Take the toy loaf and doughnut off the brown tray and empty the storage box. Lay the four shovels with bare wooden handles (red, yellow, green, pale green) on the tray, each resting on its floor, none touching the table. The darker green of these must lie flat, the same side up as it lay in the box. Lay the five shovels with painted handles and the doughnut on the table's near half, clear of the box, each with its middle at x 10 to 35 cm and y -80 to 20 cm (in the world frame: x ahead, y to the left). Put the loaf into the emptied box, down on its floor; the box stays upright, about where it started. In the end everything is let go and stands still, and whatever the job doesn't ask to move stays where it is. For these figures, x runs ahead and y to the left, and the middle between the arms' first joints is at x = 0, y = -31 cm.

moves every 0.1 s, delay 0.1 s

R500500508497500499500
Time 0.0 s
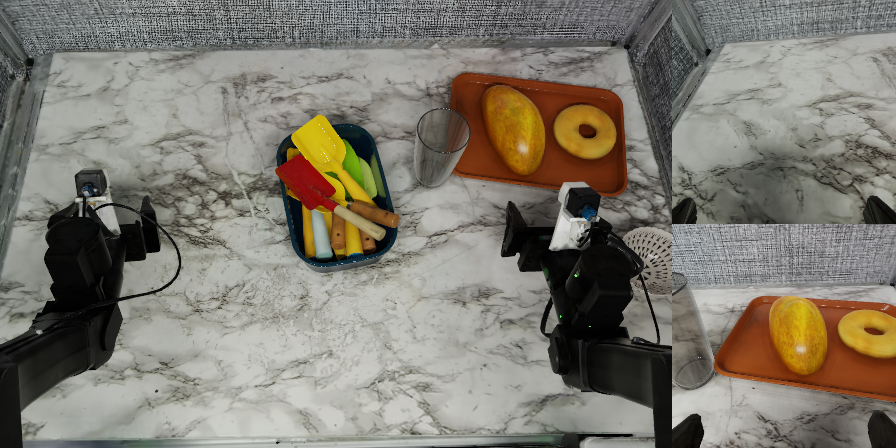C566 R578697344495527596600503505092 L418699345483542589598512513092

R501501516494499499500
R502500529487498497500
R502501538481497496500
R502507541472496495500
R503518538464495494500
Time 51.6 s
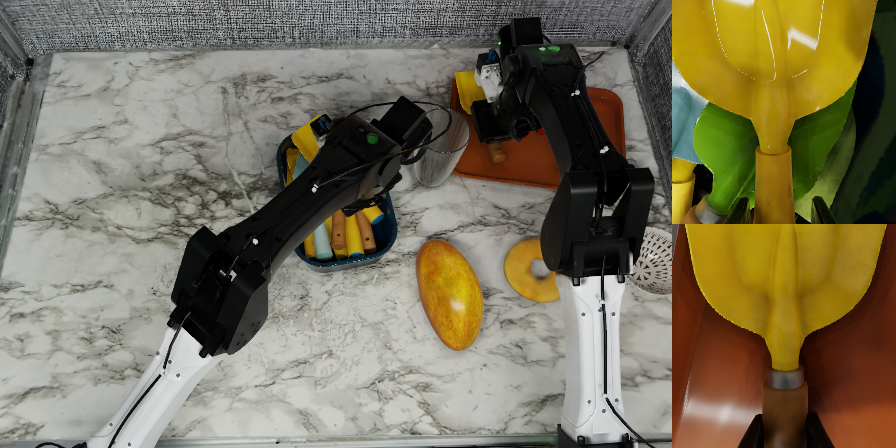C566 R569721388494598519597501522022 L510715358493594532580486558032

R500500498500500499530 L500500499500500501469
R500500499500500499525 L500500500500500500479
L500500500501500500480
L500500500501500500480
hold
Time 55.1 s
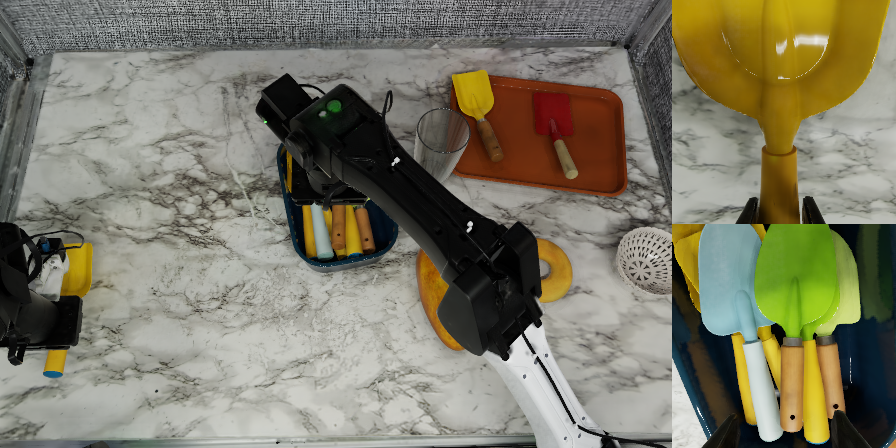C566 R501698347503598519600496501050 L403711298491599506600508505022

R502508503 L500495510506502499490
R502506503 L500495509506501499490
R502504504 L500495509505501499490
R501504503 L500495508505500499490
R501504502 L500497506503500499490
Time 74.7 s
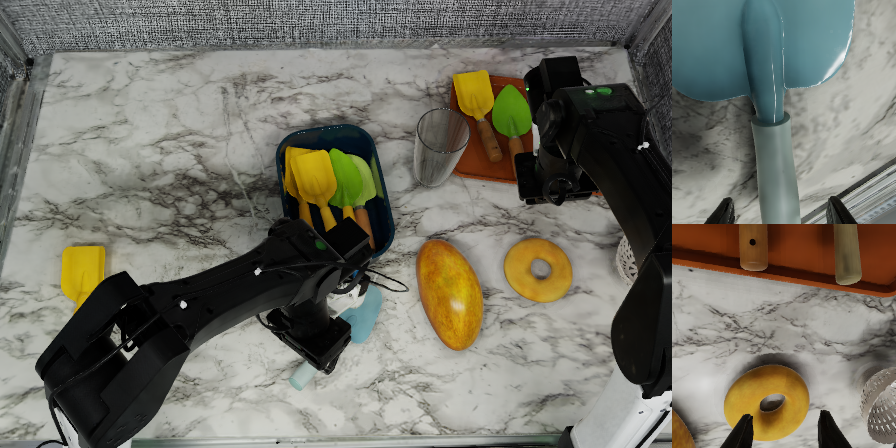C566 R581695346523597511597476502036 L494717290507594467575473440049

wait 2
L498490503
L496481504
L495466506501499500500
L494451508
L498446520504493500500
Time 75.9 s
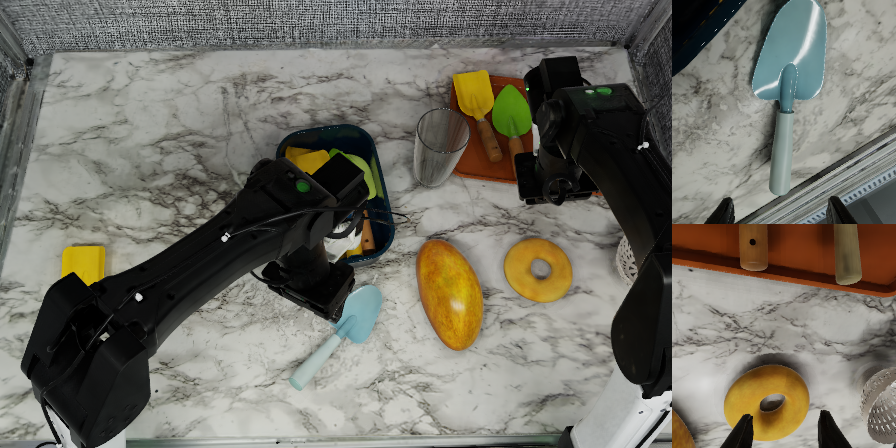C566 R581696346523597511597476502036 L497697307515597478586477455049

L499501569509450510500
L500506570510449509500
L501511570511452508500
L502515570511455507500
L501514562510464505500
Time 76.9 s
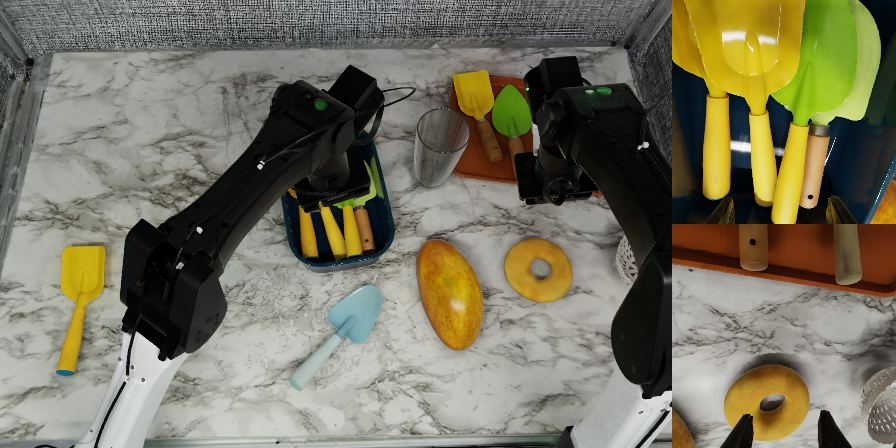C566 R581696346523597511597476502036 L502702348510599508595489530049

L489501506500494503500
L490501506501495503500
L490501506501495503500
L491501507501496502500
L492501506501497502500
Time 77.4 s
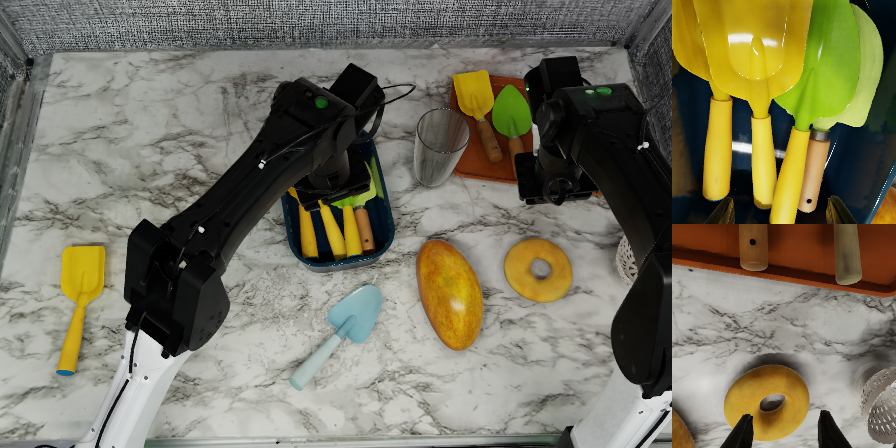C566 R581696346523597511597476502036 L501702348508599508594490533049

L495501505
L498501502
hold
hold
hold
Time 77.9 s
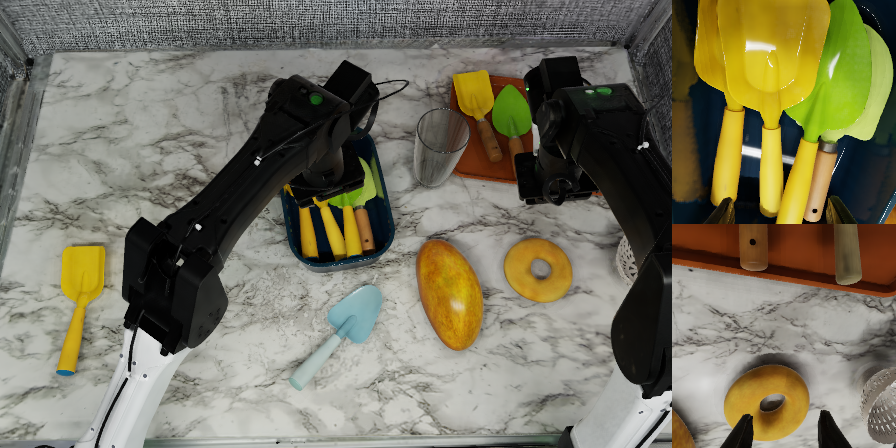C566 R581696346523597511597476502036 L499702349506599509593491536049

L502500499
L502500499
hold
L501511500498501502478
L499522500495502503478
L498535499493502505487
L496543497492503506500
L497538497494503504500
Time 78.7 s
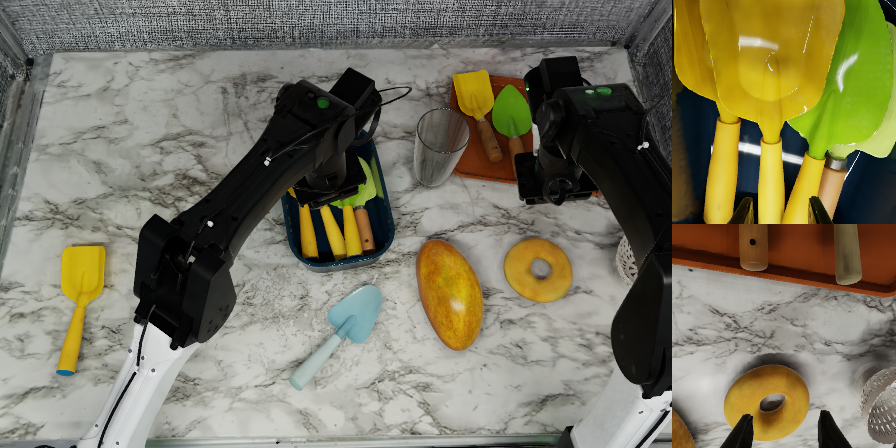C566 R581696346523597511597476502036 L499710350503600504593496536028

L498530498496503502500
L500521500499503501500
L501519501
L500515501
L500511501
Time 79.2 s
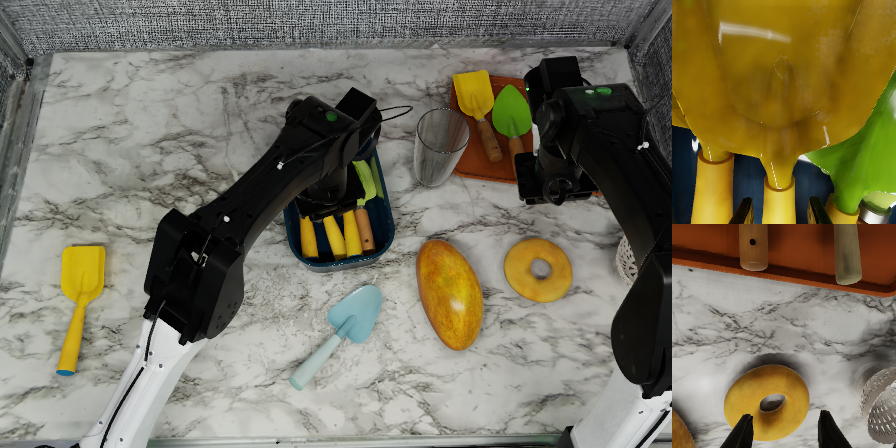C566 R581696346523597511597476502036 L498719349500600500594500535028

L500507501
L500505500
L500504500
L499505499
L499504499
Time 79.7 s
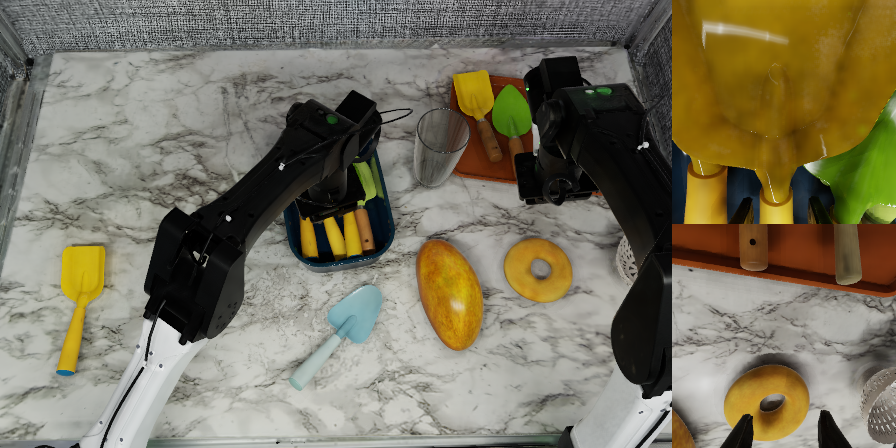C566 R581696346523597511597476502036 L498721349500600500594500535028

L499504499
L499502499
hold
hold
hold
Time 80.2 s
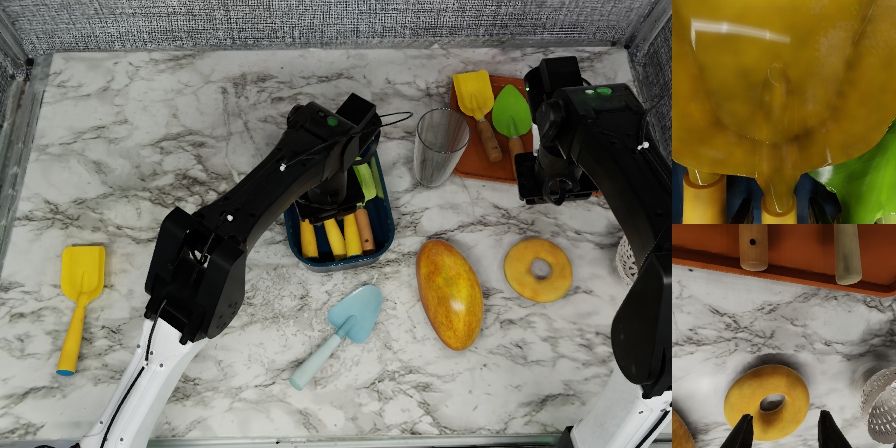C566 R581696346523597511597476502036 L498722349500600499594501533028

hold
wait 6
L500499500500499500472
L500499500500499500472
L500499501500499500482
L500499500500500500482
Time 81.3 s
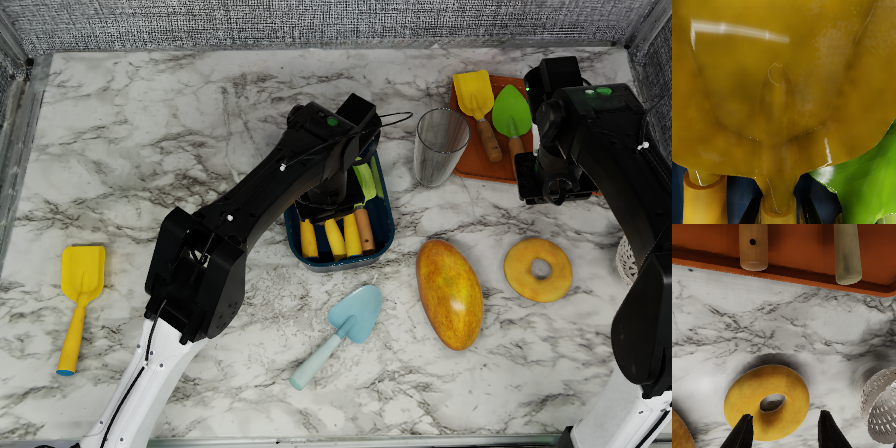C566 R581696346523597511597476502036 L498722349500600499594501533019

L500499500500500500482
L496496499
L492494498
L492484498
L493474498501500499490
L493461499503499497490
L494447499505499496490
L495431500508500494490
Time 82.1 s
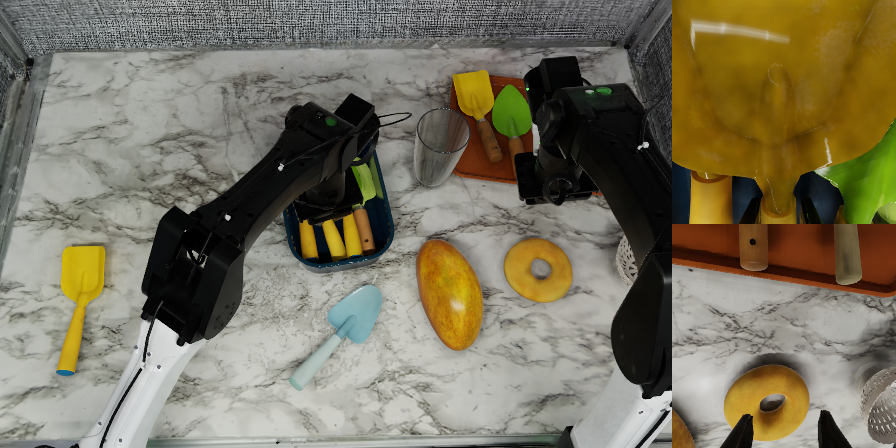C566 R581696346523597511597476502036 L497720348499600499594501533019

L497421501511500492490
L490426490508502493490
L483435480504504495490
L468457460496509499490
L459475446490512501490
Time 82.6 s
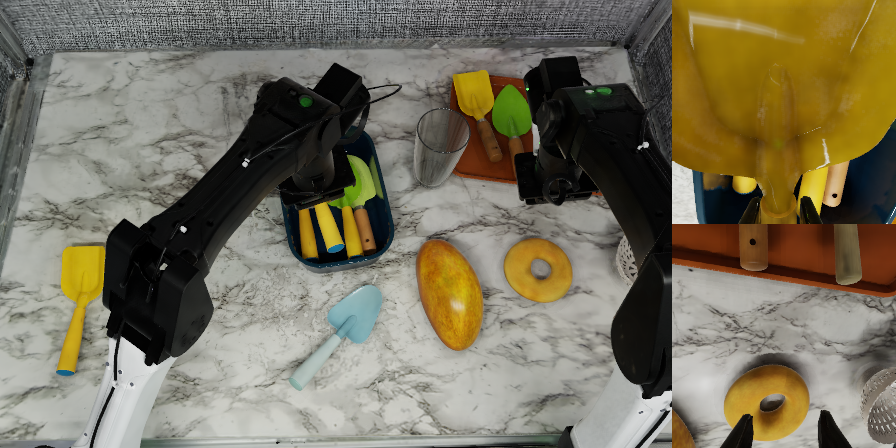C566 R581696346523597511597476502036 L494698345505600507595493532019

L452492436490515499490
L453497435493517495490
L460501443498517491490
L470503457503516488490
L483517475505514488490
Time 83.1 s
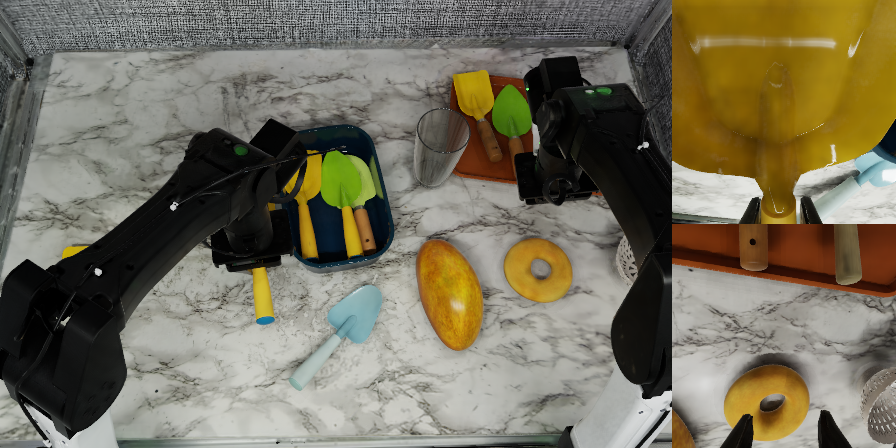C566 R581696346523597511597476502036 L473699317501599490599501517019

L490532486505512489490
L500540499505509490490
L505540506505506491490
L510530512506504492490
L511527512506502493490
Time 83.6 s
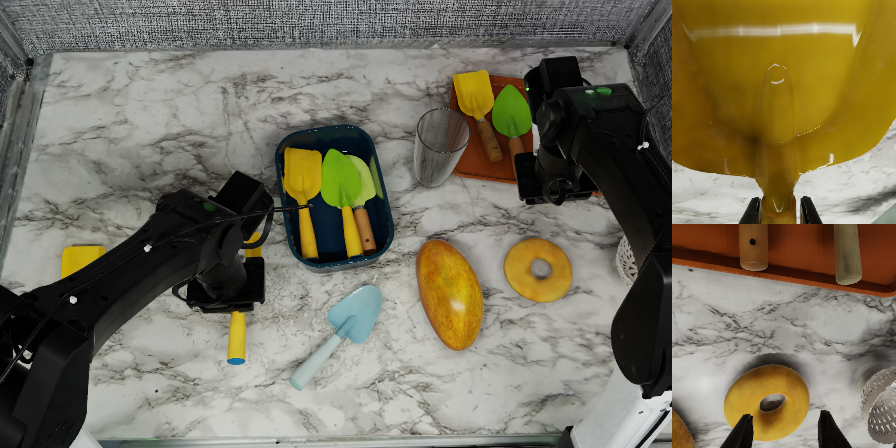C566 R581696346523597511597476502036 L466713308505599490600496507019

L509523509504501494490
L507519506503501495490
L507511506502501495490
L506505504502501496490
L505501503501501496490
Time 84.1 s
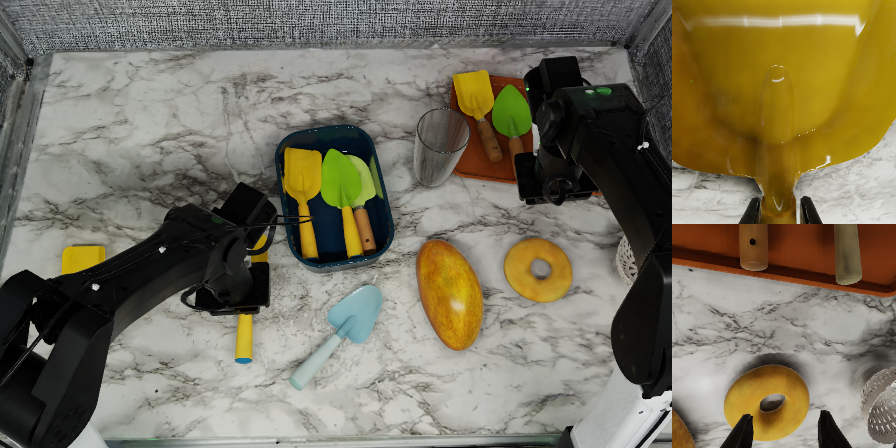C566 R581696346523597511597476502036 L468721310507600493600493505019

L504501501500501497490
L504501500500501497490
L503501499
L503500499
hold
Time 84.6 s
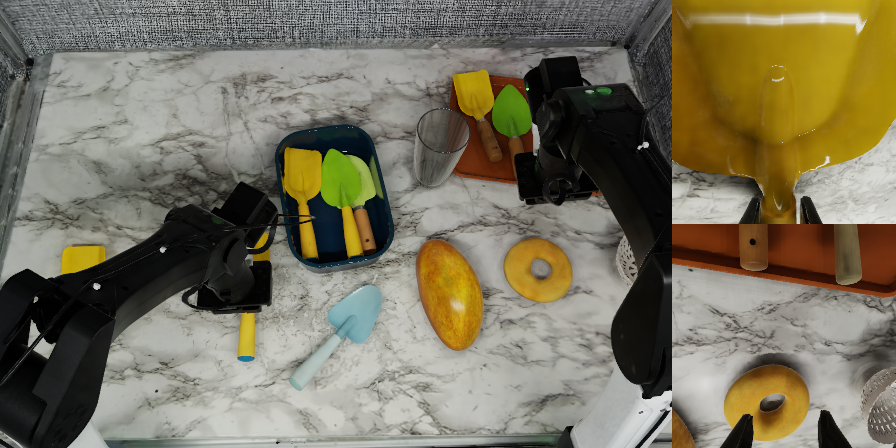C566 R581696346523597511597476502036 L469722311509599494600491505019

hold
hold
hold
hold
L500499501500500500530
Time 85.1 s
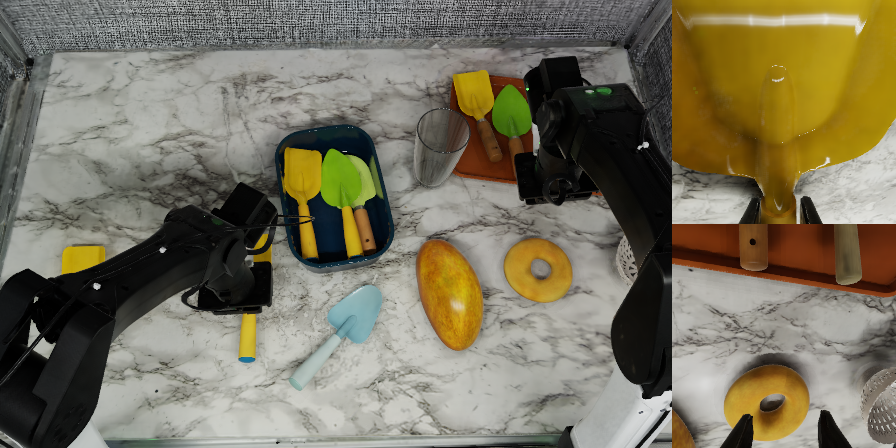C566 R581696346523597511597476502036 L469722311510599494599490504019

L500499501500500500530
L500499501500500500524
hold
hold
hold
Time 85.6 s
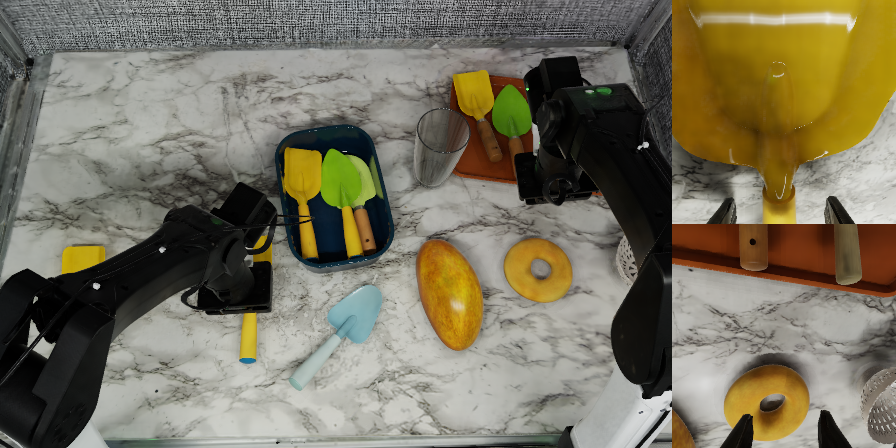C566 R581696346523597511597476502036 L469722311510599494599490504047

hold
L499490500
L498480500
L498464501
L498450502
L508443509501498496500
L517445514499497494500
L532451523497495490500
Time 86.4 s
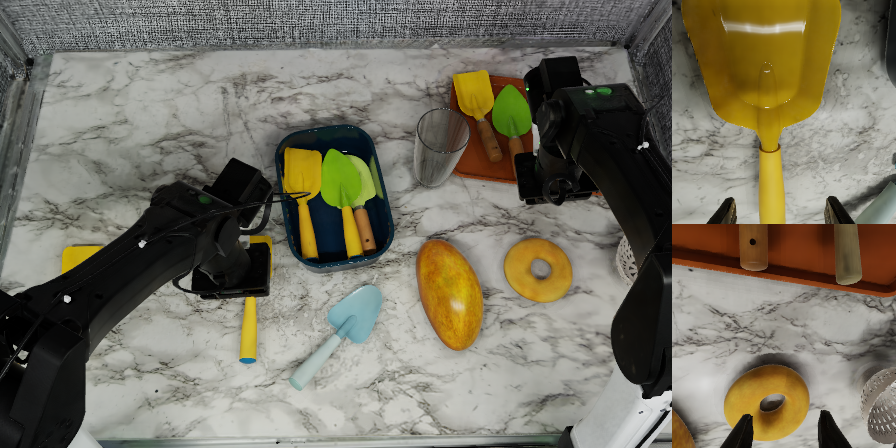C566 R581696346523597511597476502036 L470708315513599496599487505047

L542456529494493487500
L550473534492491486500
L555485535491490485500
L553499532491491487500
L551507531492492488500
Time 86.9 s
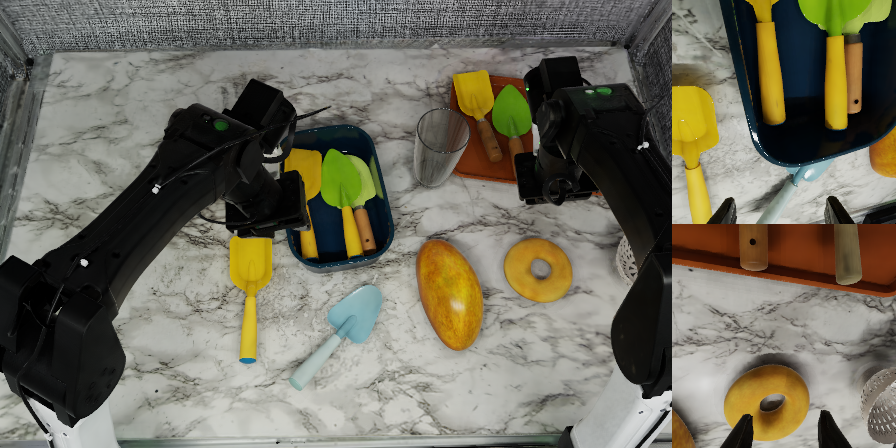C566 R581696346523597511597476502036 L487692333531595499595469511047

L540517522493493491500
L532524513494495494500
L521524503496497496500
L516520502499498497500
L512512502500499497500
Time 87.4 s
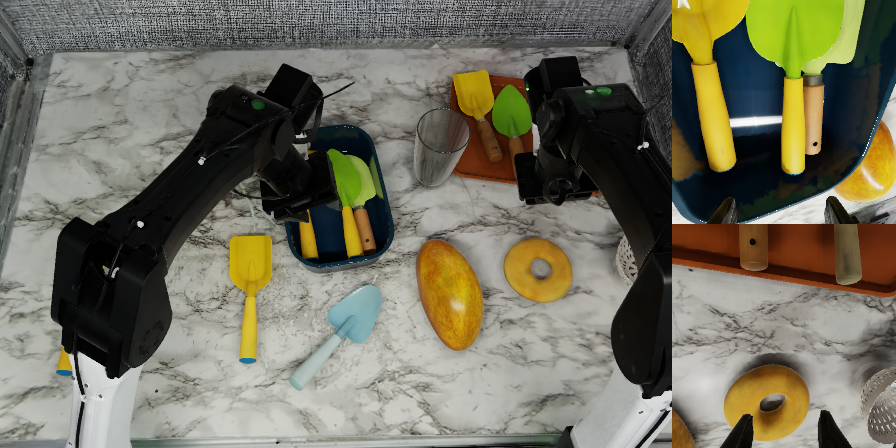C566 R581696346523597511597476502036 L497699341539592495591463520047

L509509500
L509506499
L508507498
L507507498
L507507498
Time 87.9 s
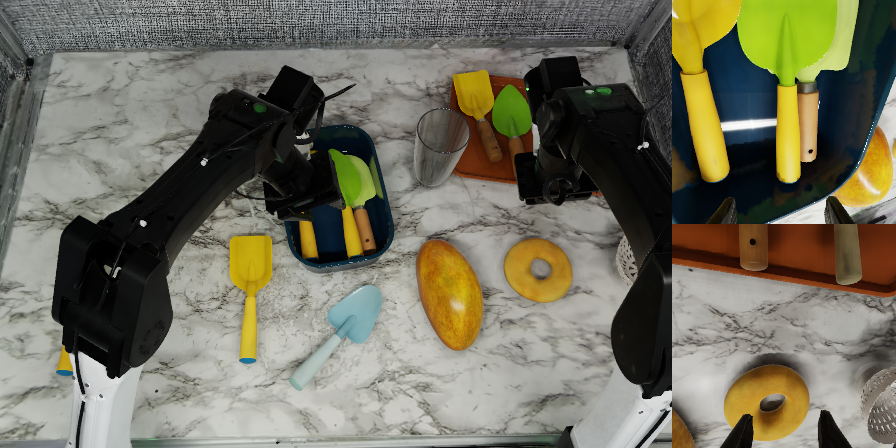C566 R581696346523597511597476502036 L498700342540592496590461520047

L506507497
L504506497
L502504498
L500502499
hold
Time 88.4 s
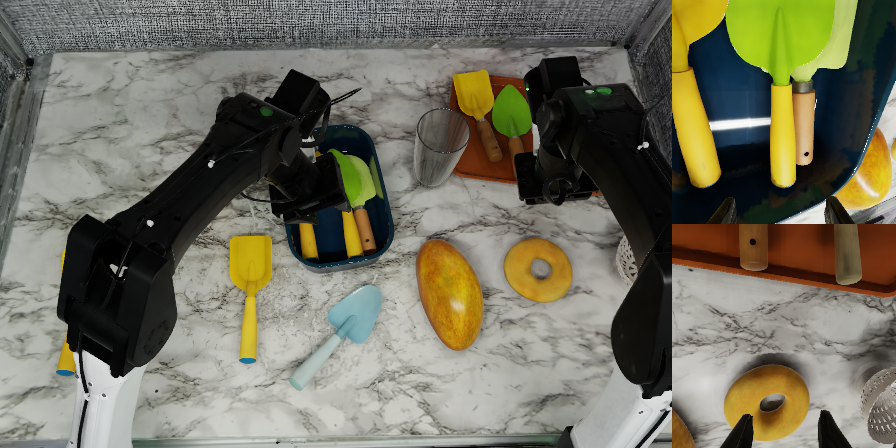C566 R581696346523597511597476502036 L500702341541591496590461520047

hold
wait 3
L504508499500499500485
L509516498500499500485
L514527498501499500492
L519533499
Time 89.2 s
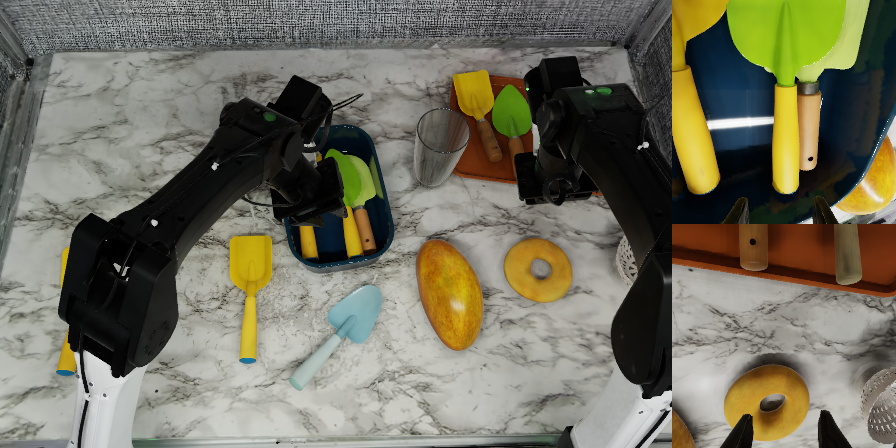C566 R581696346523597511597476502036 L501705340541591495590461521033

L518531502
L515526505503498500500
L511518507503498499500
L508512508503498499500
L505507507503498500500
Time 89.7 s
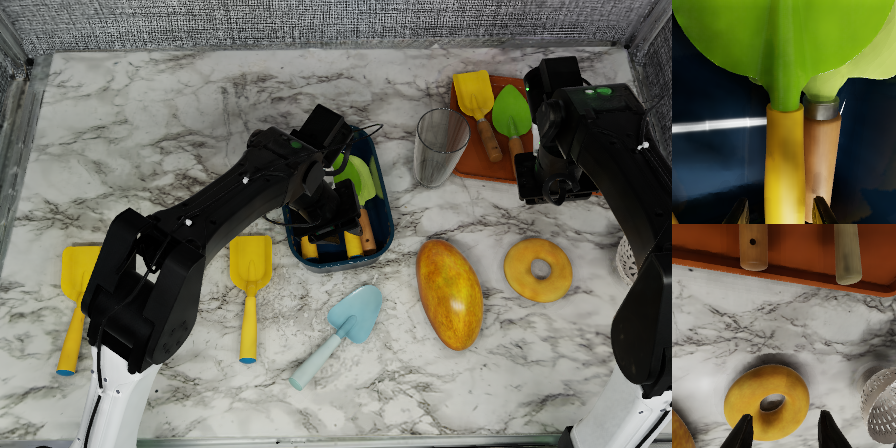C566 R581696346523597511597476502036 L507716339541591494590461522033

L503504505
L501502503
L500501503
L499501503
L499501502
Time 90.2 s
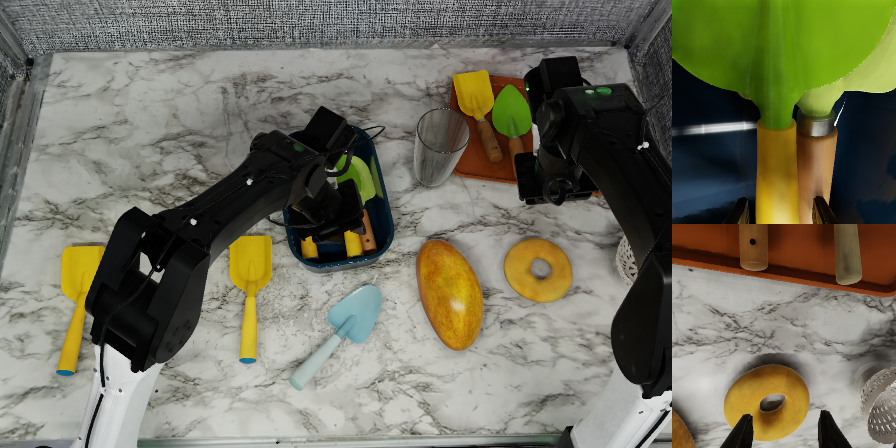C566 R581696346523597511597476502036 L508718340542591495589460522033

L499501502
hold
hold
hold
hold
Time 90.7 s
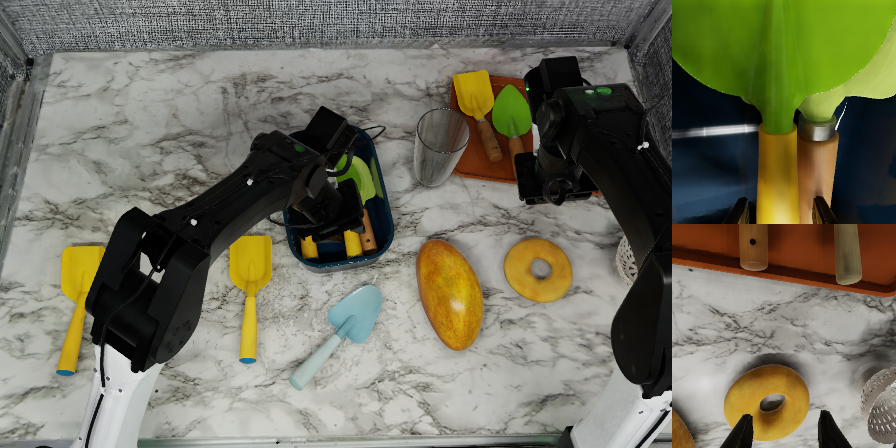C566 R581696346523597511597476502036 L508718340541591497589461522033

hold
R500500500499500500492 L500500500500500500467
R500500500499500500492 L500500500500500500467
R500500501500500500495 L500500500500500500479
L500500500500500500479
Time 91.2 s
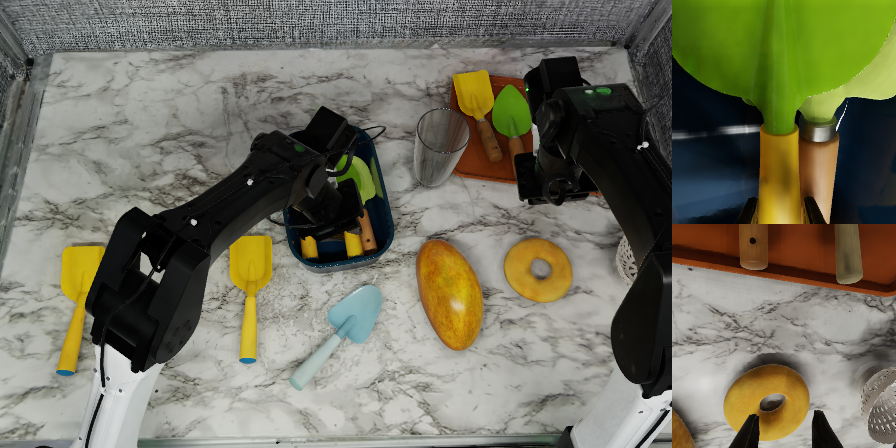C566 R581696346523597510597476502029 L508718340540591497589461522023

R500499502 L500500500500500500479
R500499502
R494496501 L503498500
R488494501 L505496500
R477489501501499500500 L505485500
R469486500501499501500 L505474500
R460483499501498501500 L504459501
R454481497501498502500 L503449501
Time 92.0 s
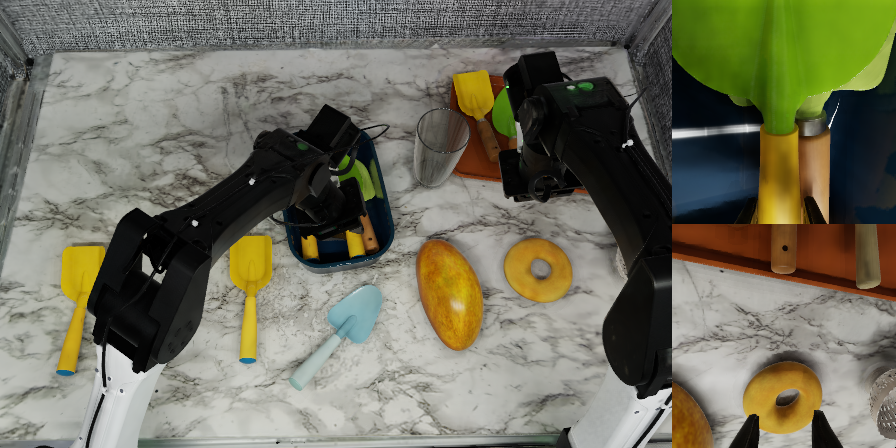C566 R573693346523597512597477505029 L509716340540592497590462522023

R449481496501498503500 L493441498
R447483494501498503500 L484437492500501500490
R446490493501498503500 L461442480500502502490
R446496493501498504500 L443442472501503502490
R446506494501498504500 L424451467503504503490
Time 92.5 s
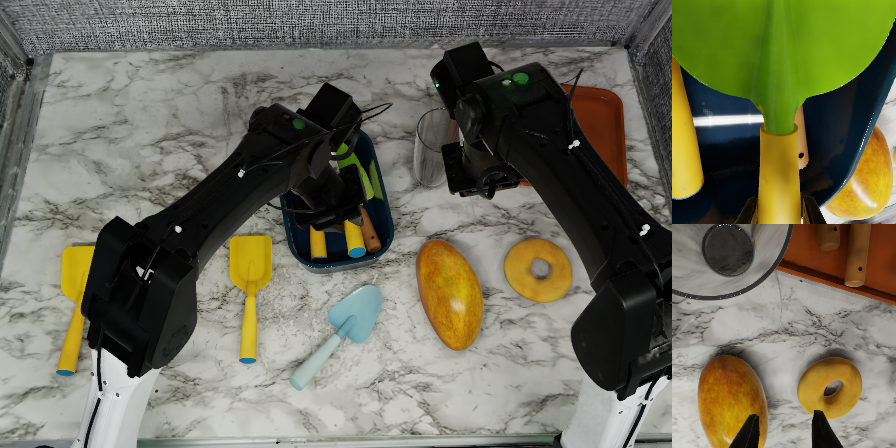C566 R552686345519597517597479513029 L506703337538592493591465522023

R446511496502498504500 L414464465503505505490
R447518497502498504500 L414481464504507507490
R447522499503498505500 L417492463503509508490
R451523503504498505500 L419499463503511508490
R455523505505499505500 L420502464504511508490
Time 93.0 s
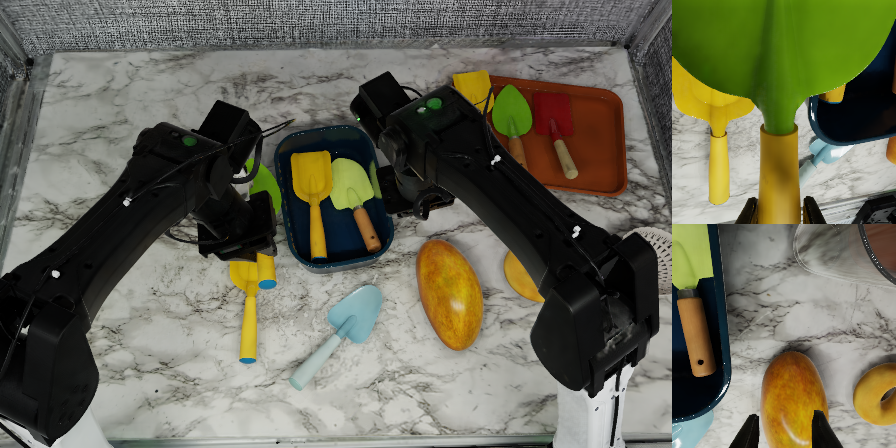C566 R531693341515597517596481521029 L474696321529595491594473521023

R460520505504500505500 L420507465505511508490
R464518505504500505500 L421511465505511508490
R469514505504501505500 L426513468505511507490
R473510506504501504500 L431514473505511507490
R478506506504501504500 L442512479506511505490
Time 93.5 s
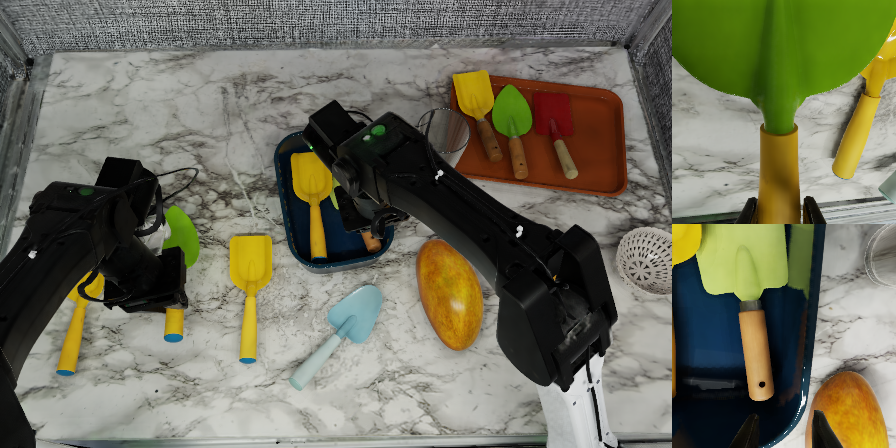C566 R518701340512597519596483524029 L443703304519597487597484516023

R482504506503501504500 L451510484506511504490
R489502504503501503500 L465505490506510503490
R492500504502502502500 L474501494506508502490
R494499504502501502500 L485497499506507501490
R494499503 L492494500505505500490
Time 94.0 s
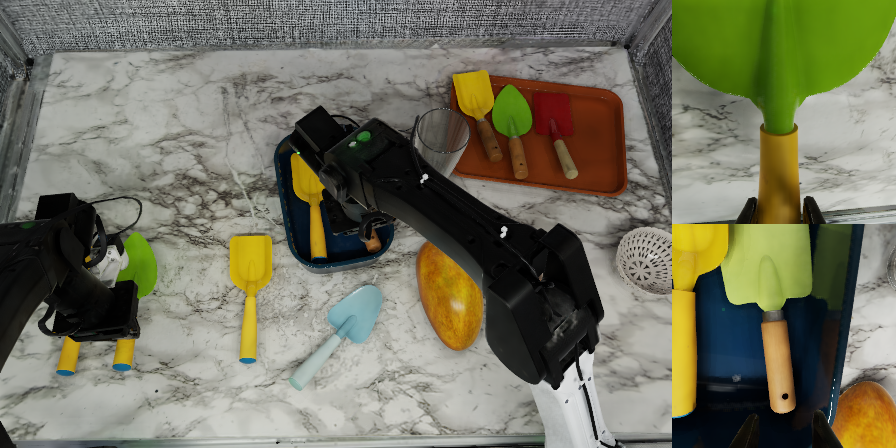C566 R514703341511597521596484524029 L427709297514598487599488510023

R495499502 L496493502504504500490
R496499502 L498493501504502500490
R496499502 L498493501503502500490
R497499502 L498493501503501500490
R498500502 L498494500
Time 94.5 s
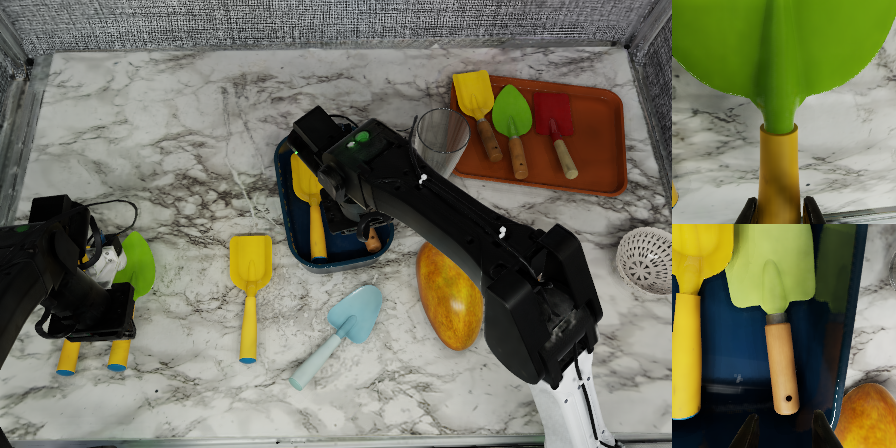C566 R513703341510597521596485523029 L426709297513598488599488507023

L498495500
L499497499
hold
hold
hold
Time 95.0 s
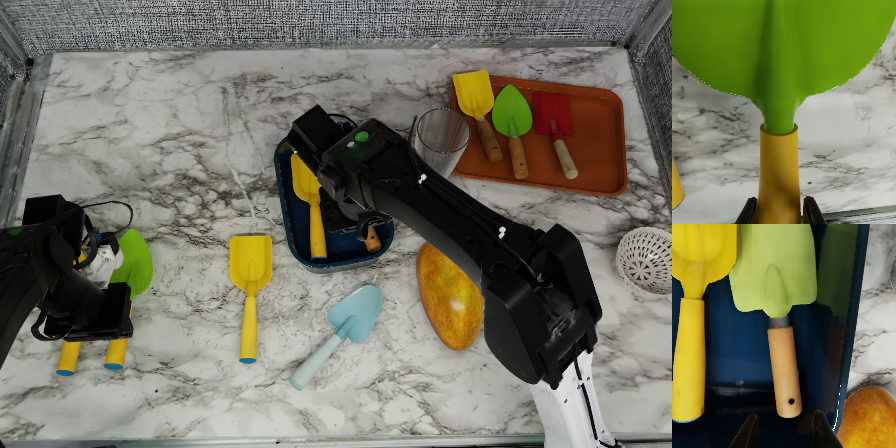C566 R513703341509597522596485523029 L425708297513599490599488506023

hold
hold
hold
hold
R499500504497497499500 L500504502
R497501509494493498500 L500508502
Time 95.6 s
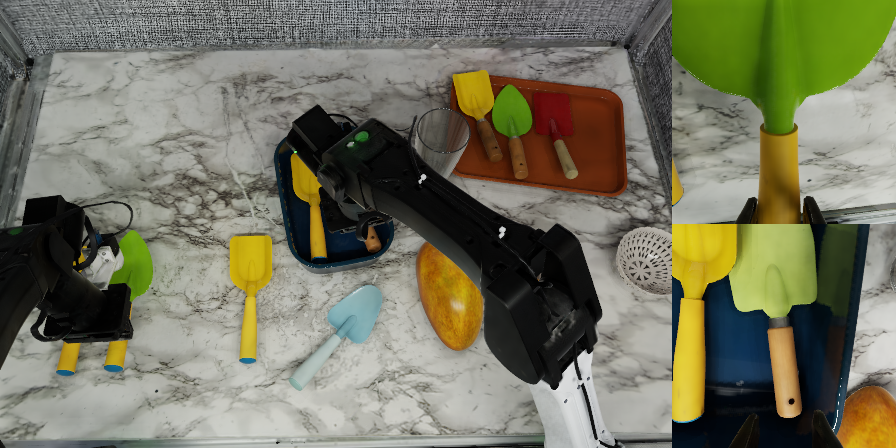C566 R512703342509597522596486523029 L425708297513599489599488506023

R497509513491491498500 L500515502
R502518511489489497500 L500522501501499501490
R510530506490492496500 L501526499
R514538502492495496500 L500526499
R513536500495497498500 L500523501
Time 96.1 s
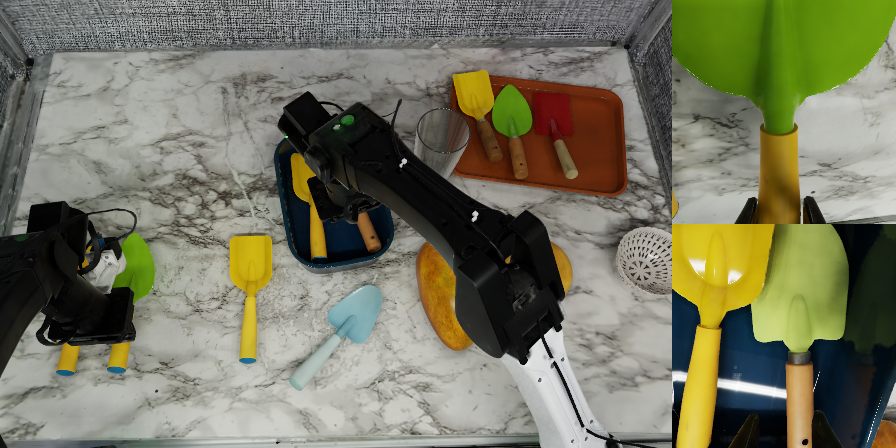C566 R509709347508598516594487532029 L425712297513599490599488506023

R510534501497498499500 L501521502
R507527504 L501519500
R506522506 L501518500
R506515504 L501514499
R506512502 L501512498
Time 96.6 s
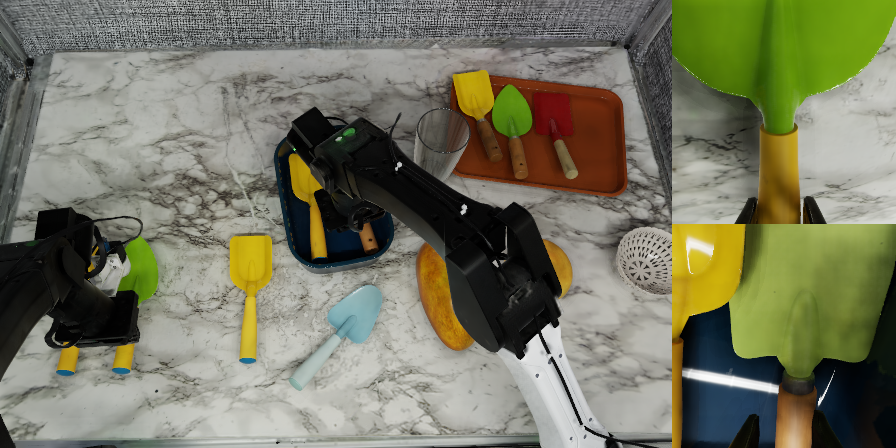C566 R511718347509599514593486534029 L425716297512599491599488505023

R506510500 L501510498
R507507499 L501509496
R508506499 L501509496
R508506498 L501509496
R508506498 L501508496
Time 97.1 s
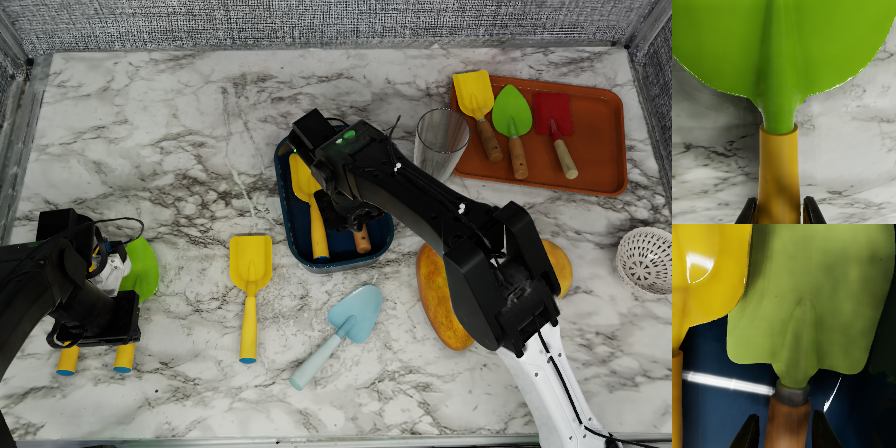C566 R511720348509599514593487535029 L425717298512599492599488505023

R505504498 L501504498
R502502499
hold
hold
hold
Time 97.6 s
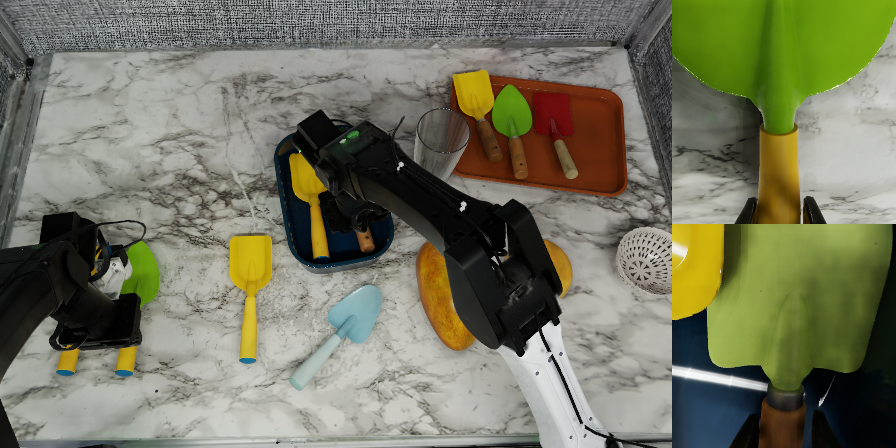C566 R512721348510599513593486535029 L425719297512599491599489507023

hold
R500500500500500500471 L500500500500501500530
R500499500500500500471 L500500500500501500530
R500499499500500500478 L500500500500501500525
R500499499500500500479
R499499499500500500479
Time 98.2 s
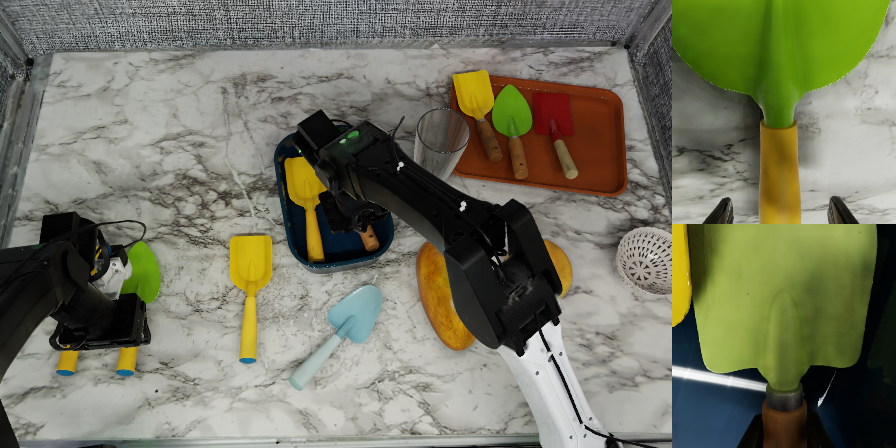C566 R512721348510599513593486535022 L425719297512599491599489507051

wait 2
R500498497 L499494500
R500496495 L499488500
R501486495 L498478500
R502476495 L497468501
R501462497 L500465504
R501449498 L503466504
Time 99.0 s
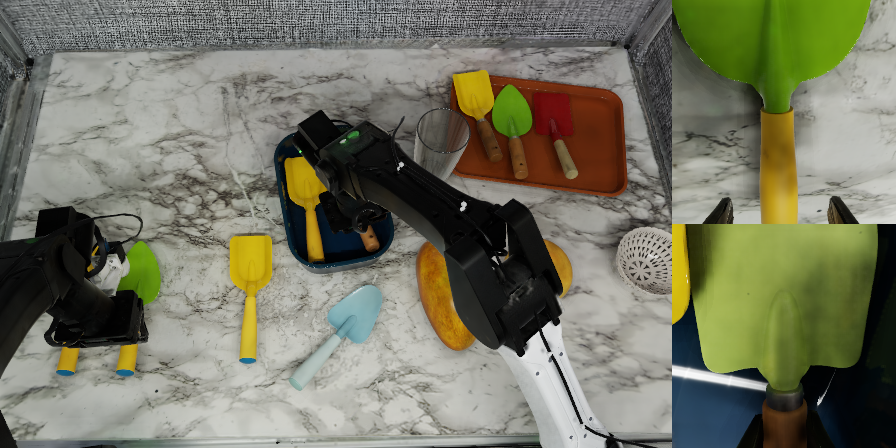C566 R513721347511599512593486535022 L425714297512599490599489506051

R499429502505500503490 L514474507
R499417502507500505490 L523479512499499500500
R503410500510501506490 L536482520500498500500
R505405500513501507490 L542485526500496500500
R523410503513503507490 L546487530500495500500
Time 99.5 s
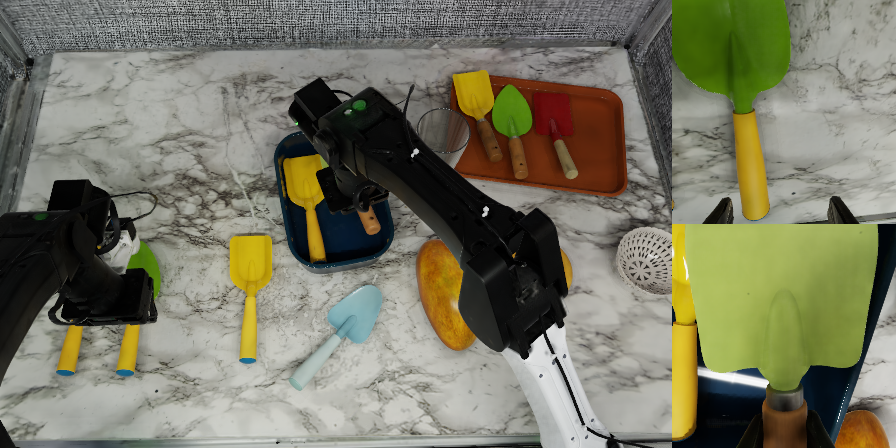C566 R512701348507599515593488535022 L432706304510599492599490502051

R540417508513504505490 L548487533501493499500
R562431515511506503490 L548487533502493499500
R575439521511507501490 L549487533502492499500
R580448523510507500490 L549487532501493499500
R579455521509506499490 L549487532501493499500
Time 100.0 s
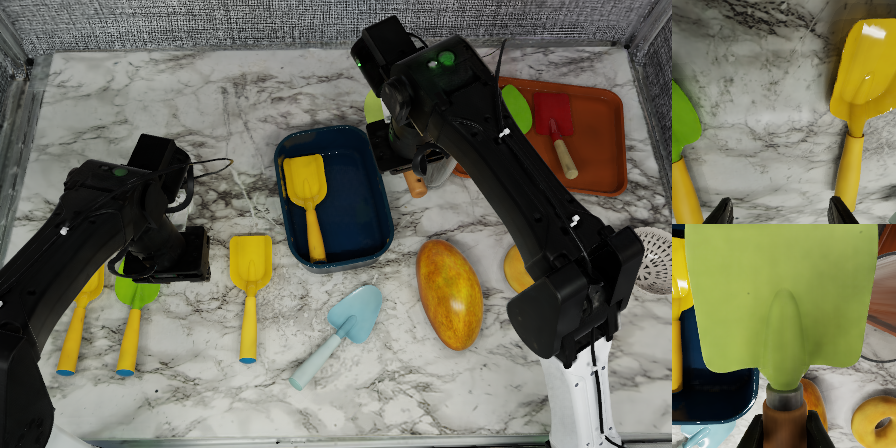C566 R530679353504597524596490526022 L451703318509599496600491503051

R578464520508506498490 L548488532501493500500
R578469520508505498490 L548488531501494500500
R577478521507505498490 L547489530501494501500
R576484521507505498490 L546489530500494501500
R572497523505505498490 L545491529500495501500
